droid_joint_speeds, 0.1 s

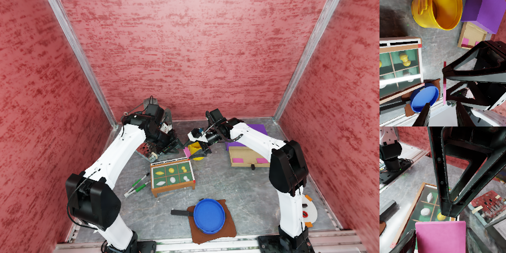R joints 30 118 101 -43 -63 -70, 330 60 214, -25 88 -41, 91 35 20, 55. L joints -18 96 95 -68 33 -37, 321 99 242, 11 -61 -78, 17 -77 62, 28. Camera -99 62 803, 70 -1 -71, -4 -100 -2

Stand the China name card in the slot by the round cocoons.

[0.00, 0.00, 0.00, 0.00, 0.00, 0.00, 0.50, -0.08, 0.01, -0.14, 0.36, -0.03, -0.17, 0.72]
